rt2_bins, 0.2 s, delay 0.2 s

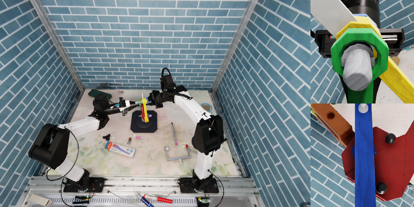R 385 -17 242, 17 78 -60, -81 -24 -54, 14. L 348 32 274, 26 -97 1, -81 -22 -55, 13. Camera -151 -63 861, 65 -1 -76, 0 -100 1

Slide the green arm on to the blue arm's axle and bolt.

0 128 128 128 128 128 128 255 129 126 128 128 128 128 255
